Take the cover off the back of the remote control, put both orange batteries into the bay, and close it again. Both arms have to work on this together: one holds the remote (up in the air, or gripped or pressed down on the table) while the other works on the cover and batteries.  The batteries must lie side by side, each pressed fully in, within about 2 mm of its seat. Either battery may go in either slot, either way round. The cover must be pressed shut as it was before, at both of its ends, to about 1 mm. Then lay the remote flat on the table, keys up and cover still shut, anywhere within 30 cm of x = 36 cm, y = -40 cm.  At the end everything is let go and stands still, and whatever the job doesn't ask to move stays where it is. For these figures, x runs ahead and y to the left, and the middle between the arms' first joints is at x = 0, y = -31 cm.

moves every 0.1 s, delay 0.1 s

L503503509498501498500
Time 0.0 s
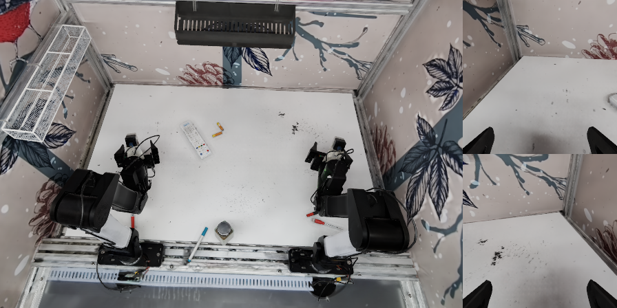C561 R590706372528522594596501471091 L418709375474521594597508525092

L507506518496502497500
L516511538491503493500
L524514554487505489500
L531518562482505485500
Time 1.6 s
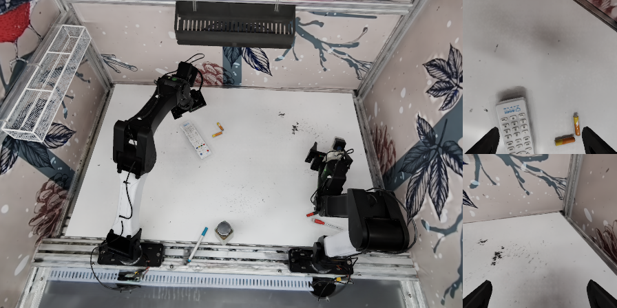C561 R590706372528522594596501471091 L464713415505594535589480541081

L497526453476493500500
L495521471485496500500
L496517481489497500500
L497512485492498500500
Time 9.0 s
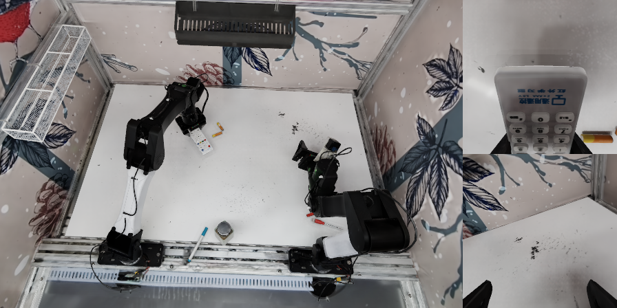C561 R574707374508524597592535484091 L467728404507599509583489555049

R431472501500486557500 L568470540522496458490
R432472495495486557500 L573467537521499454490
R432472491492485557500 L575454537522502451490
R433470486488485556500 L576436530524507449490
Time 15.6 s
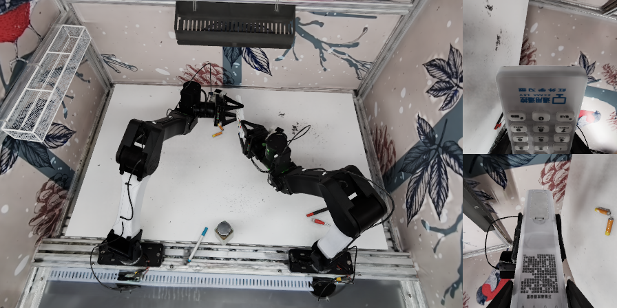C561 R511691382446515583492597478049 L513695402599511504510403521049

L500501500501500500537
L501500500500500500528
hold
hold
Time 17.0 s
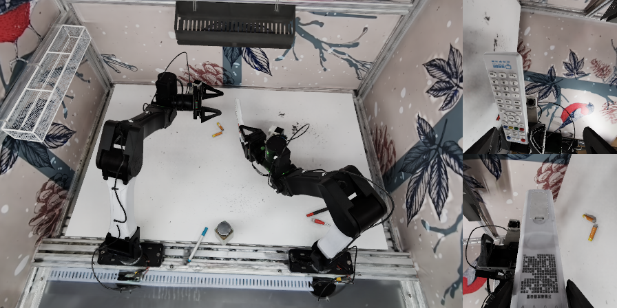C561 R510697378444521580516598486049 L493684402599510507509402515083

R482537458532481441490 L494508496493502501500
R490538461533481440490 L504515500498499505500
R494538462534481440490 L510520504502496510500
R497537462535479441490 L518537504510493523500
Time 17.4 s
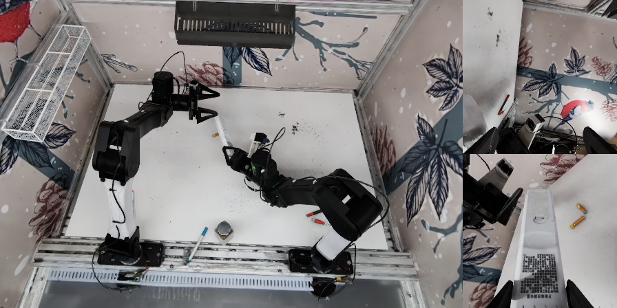C561 R500705365440531573563574521049 L492685401599512505511402516083

R500537462535478441490 L525552503517492536500
R504541468530480449490 L520565493521498548500
R507545474526483457490 L509573484522503556500
R510548485517490470490 L490570474522512559505
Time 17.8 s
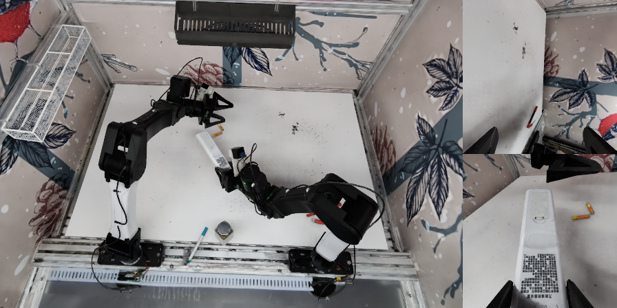C561 R495714354440540569580524555049 L502696398592538512539408498083

R511547492510495482490 L476568466520519561505
R510534497506499491490 L464556460516527560500
R508521498504501496490 L457545457514533559500
R507512498503501498490 L450531455510539556500
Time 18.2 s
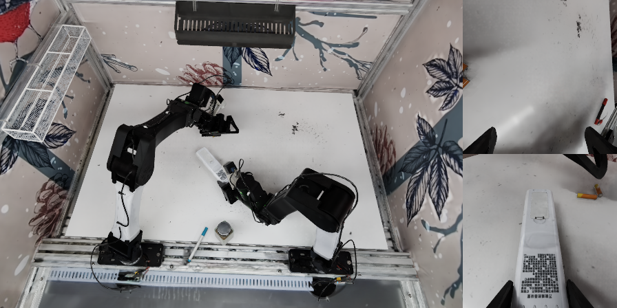C561 R497730351445549567578502563049 L500713389563577511575443467087

R507510498 L447524451506543555500
R509515496500501497490 L449519456501539547500
R511519494498501496490 L452518463498534540500
R514523492497502493490 L462517475497522528500
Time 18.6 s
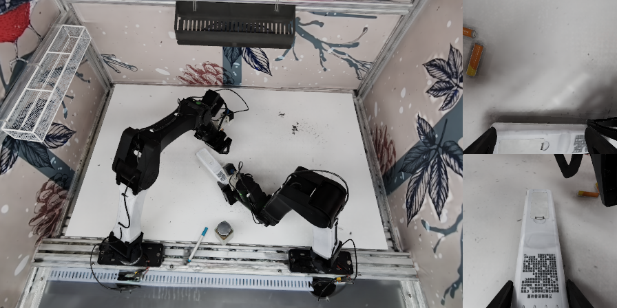C561 R497732351445549568578501563049 L491719377526597504571484432087

R516526490496501492490 L472516485497513519500
R520531487494501490490 L479517491496505513500
R524536483491501487490 L483520491495502510500
R526539481490501485490 L484521490495500508500
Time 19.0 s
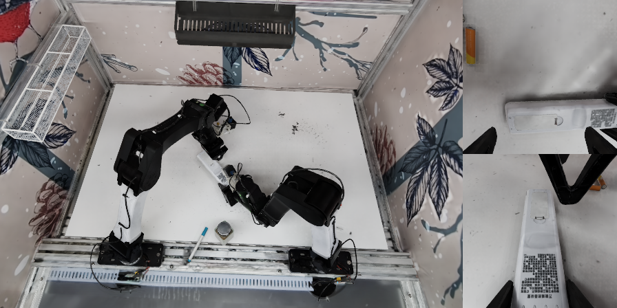C561 R497735351446550568578500563049 L486721375513599504561495421087

R529542479489501484490 L485522489494499508500
R529542479489501484490 L487519490494498507500
R528542479489501484490 L489515493495498506500
R528542479489500484490 L489514493495498506500
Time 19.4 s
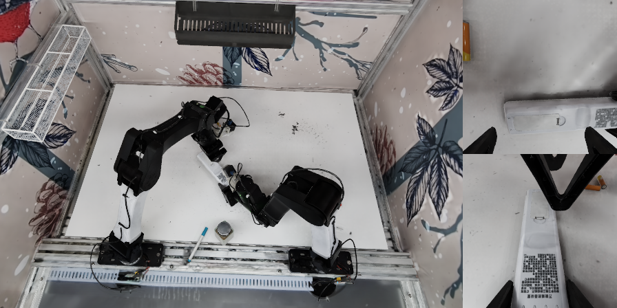C561 R498735351446550568578500563049 L485723374511599503560496420087

R528542480489500484490 L489514492495498506500
R528542480489501484490 L489515492495498506500
R528542479489501484490 L488515492495498506500
R528542480489501484490 L488515491495498507500
R528542480489501484490 L488514491494498507500
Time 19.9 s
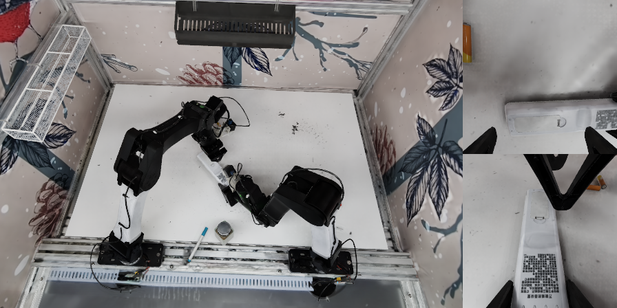C561 R498735351446550568578499563049 L485723374512599504560496420087

R528542480489500484490 L488514491494498507500
R528542480489500484490 L488514491494498506500
R528542480489501484490 L488514491494498506500
R528542480489501485490 L488514491494498506500
R528542480489501485490 L489514491494498506500
R528542480489501484490 L489514491494498506500
R528542480489501484490 L489513491494498506500
R528542480489500484490 L489513491494498506500
R528542480489501484490 L489513491495498506500
R528542480489501484490 L489513491495498506500
R528542480489501485490 L490513491495498506500
R528542480489501485490 L490512492495498505500
R528542480489501484490 L491512492495498505500
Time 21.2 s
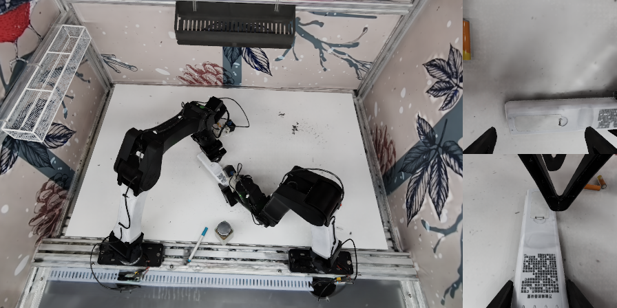C561 R498735351446550568578499563049 L485723374510599503560496420087

R528542480489501484490 L491512492495498505500
R528542480489501485490 L491512492495498505500
R528542480489501485490 L491512492495498505500
R528542480489501485490 L491512492495498505500
R528542480489501485490 L492512492495498505500
R528541480489501485490 L493510494496499504500
R525539482489501485490 L495509496496499503500
R523537483490500485490 L497509497497499502500
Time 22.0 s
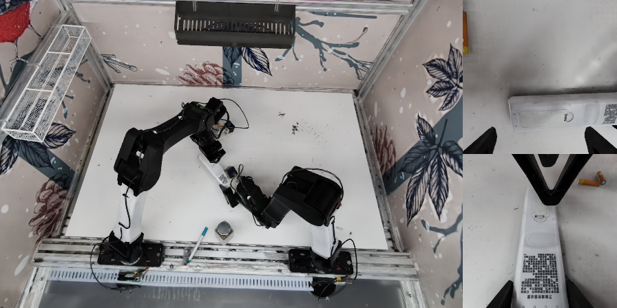C561 R499736350446551567578500562049 L483724373508600502560497420087

R523537484490500484490 L497508497497499502500
R523537484490500484490 L498508498497499501500
R523537484490500484490 L498508498498499501500
R523537484490500484490 L496510498497498502500
R523537484490500484490 L495513498497497502500
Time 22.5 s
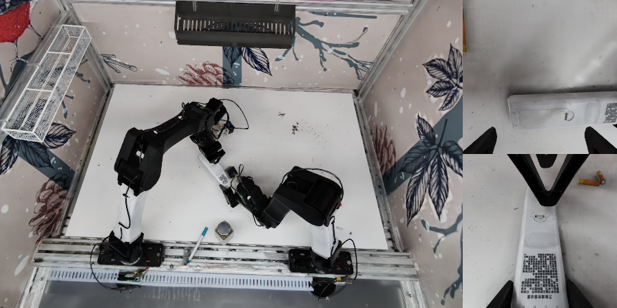C561 R499736350446551567578500562049 L483724373508600502560497420087

R523537484490500484490 L495512499497497502500
R523537484490500484490 L495514499496497502500
R523537484490500484490 L495516499496498502500
R523537484490500484490 L496514500497498502500
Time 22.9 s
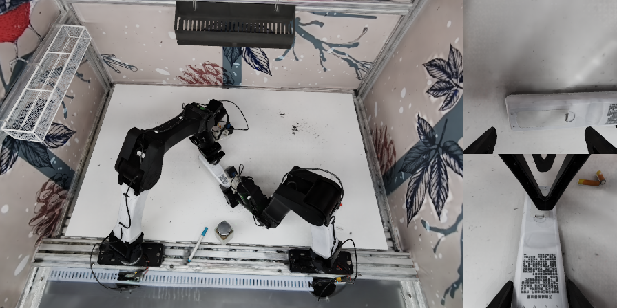C561 R499736350446551567578500562049 L482726372507600500561496421087

R523537484490500484490 L497513499497498502500
R523537484490500484490 L497514499497498502500
R523537484490500484490 L497513499497498502500
R523537484490500484490 L497515499496498502500
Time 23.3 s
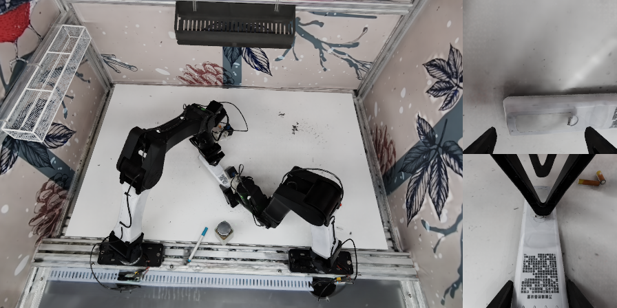C561 R499736350446551567578500562049 L482728372505600499562496421087

R523537484490500484490 L497515498496499502500
R523537484490500484490 L497513499497499502500
R523537484490500484490 L497512499497499502500
R523537484490500484490 L497513499497499502500
